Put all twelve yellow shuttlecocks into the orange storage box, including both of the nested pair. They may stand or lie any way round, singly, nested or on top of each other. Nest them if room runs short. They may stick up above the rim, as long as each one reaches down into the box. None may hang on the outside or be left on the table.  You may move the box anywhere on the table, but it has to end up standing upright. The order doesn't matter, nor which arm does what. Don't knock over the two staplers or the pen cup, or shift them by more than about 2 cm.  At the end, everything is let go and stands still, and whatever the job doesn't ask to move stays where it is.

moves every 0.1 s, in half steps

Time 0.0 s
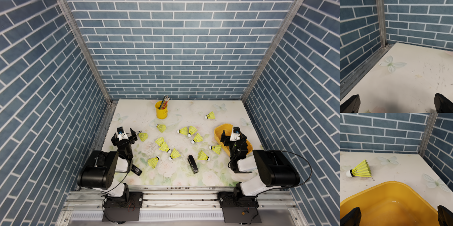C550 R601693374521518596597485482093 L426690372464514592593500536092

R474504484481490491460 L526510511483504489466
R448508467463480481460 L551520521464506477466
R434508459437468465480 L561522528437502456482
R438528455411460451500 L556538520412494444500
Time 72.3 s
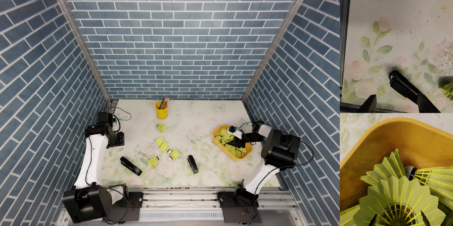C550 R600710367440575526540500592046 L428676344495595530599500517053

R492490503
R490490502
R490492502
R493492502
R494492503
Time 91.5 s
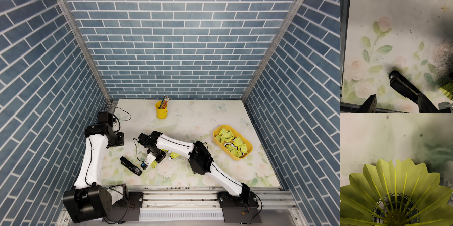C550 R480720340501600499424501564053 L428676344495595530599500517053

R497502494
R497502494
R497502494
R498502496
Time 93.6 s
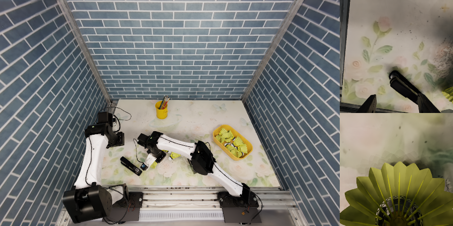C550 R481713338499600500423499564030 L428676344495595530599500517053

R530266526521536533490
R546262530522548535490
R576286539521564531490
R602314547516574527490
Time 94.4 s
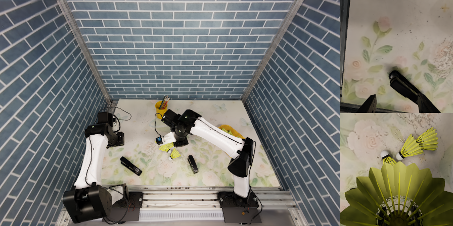C550 R514673344490599513480485597030 L428676344495595530599500517053

R680464572525618532490
R666450581536622540490
R660450587542626543490
R659454588545628543490
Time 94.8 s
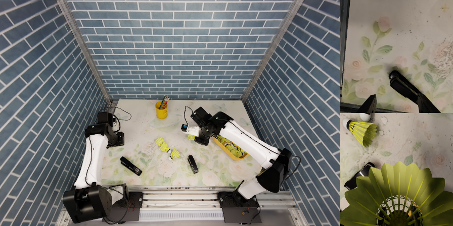C550 R544673350491596526540479589030 L428676344495595530599500517053

R660460587543628541490
R665458585545628540490
R669454587549628538490
R675454584550628534490
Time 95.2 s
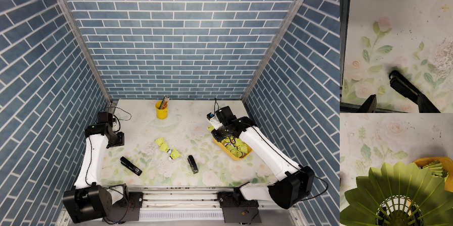C550 R571673358499591542588481543030 L428676344495595530599500517053

R677464581553624531490
R681472579554620527490
R656516571553604523490
R632548565554590519490
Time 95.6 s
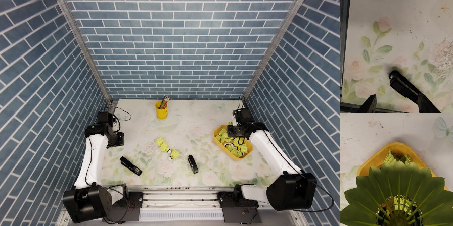C550 R596681363516586548599490486030 L428676344495595530599500517053

R598556557550566512490
R579538562548550505490
R560490568545534499490
R545462563540524496490
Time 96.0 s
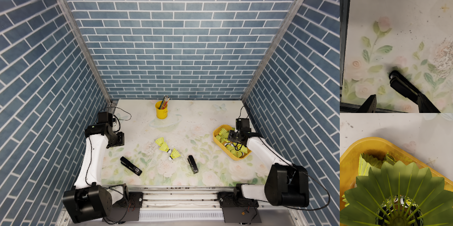C550 R604696365521583551594497466030 L428676344495595530599500517053

R534444552534516494490
R531446540527514492490
R530454532522512494490
R530456529521512492490
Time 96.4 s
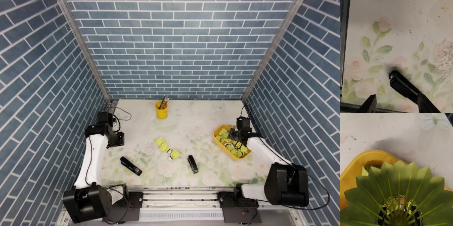C550 R605694368523580556593499463030 L428676344495595530599500517053

R526458525517510494490
R516464518514508494490
R509472514510504498490
R504480507507502498490
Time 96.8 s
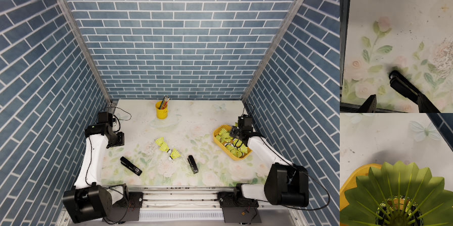C550 R607691371527576559591499460030 L428676344495595530599500517053

R500490503
R500494500
hold
hold
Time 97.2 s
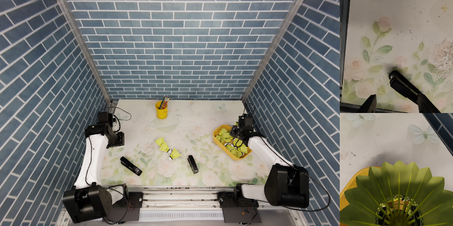C550 R608689371527575560591500459030 L428676344495595530599500517053

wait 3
R489534495490496504490
R479566491480494509490
R477598489471494513490
R481626488465498516490
R484624488473498513490
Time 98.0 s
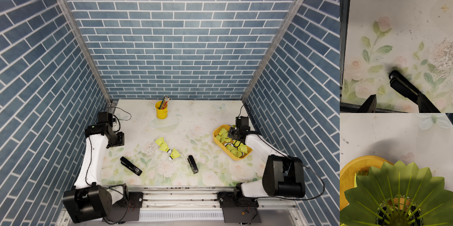C550 R606699372524581554592499460030 L428676344495595530599500517053

R487610488483498509490
R487592473482498507490
R487572471483498506490
R490544479489498506490
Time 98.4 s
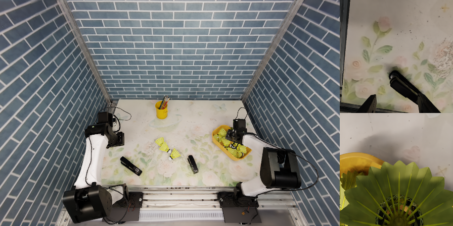C550 R606707372523583551592500460029 L428676344495595530599500517053

R491538478490498504490
R491536478489498506540
R490534476487498505540
R485496461487498505540
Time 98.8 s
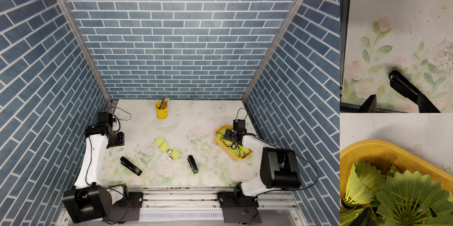C550 R605708372521584551592501460069 L428676344495595530599500517053

R482454449490500502510
R459402453493496502505
R435368463496492502500
R391396478492472503500
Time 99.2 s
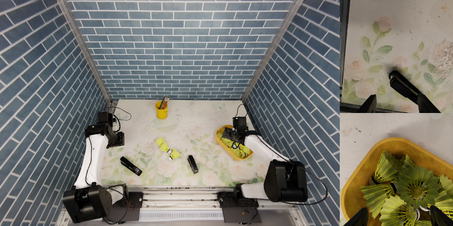C550 R597693368517583553594503465075 L428676344495595530599500517053

R361444478482456505500
R341494470472444506500
R334510474469440509500
R330510484472438512500
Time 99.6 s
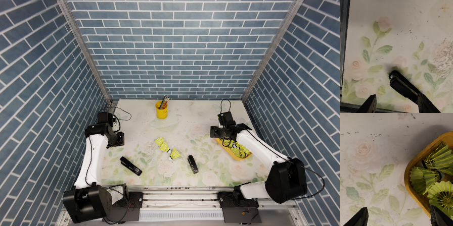C550 R575689367501588548599505489075 L428676344495595530599500517053

R326504488473438513500
R323500491473438513500
R323498491473438513500
R323500489471442513500
